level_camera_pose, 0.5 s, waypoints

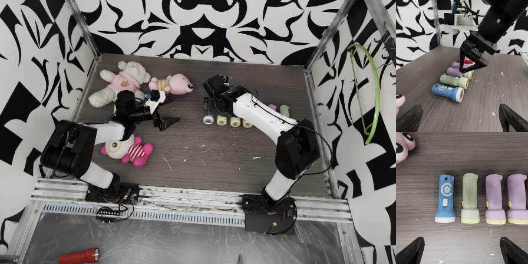R 106 777 523, 4 88 48, 100 0 -8, 87. L -76 744 497, 96 12 26, 26 -1 -97, 87. Camera 918, 2 88 47, 100 -2 0
R527694381504588548600500492087 L481686374596512526526499403087

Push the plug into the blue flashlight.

done
